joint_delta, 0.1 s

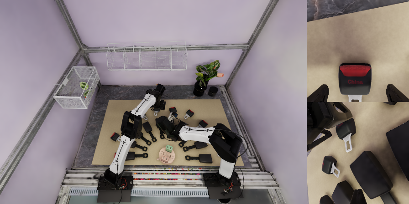R joints 52 108 63 0 23 82, 347 27 73, 71 26 -65, -37 -65 -66, 0. L joints -28 145 135 -62 -5 -14, 499 44 52, 31 -8 -95, -23 -97 0, 76. Camera -111 69 912, 61 0 -79, -3 -100 -2

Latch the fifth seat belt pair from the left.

R499520513484508505500 L505504492512503509501
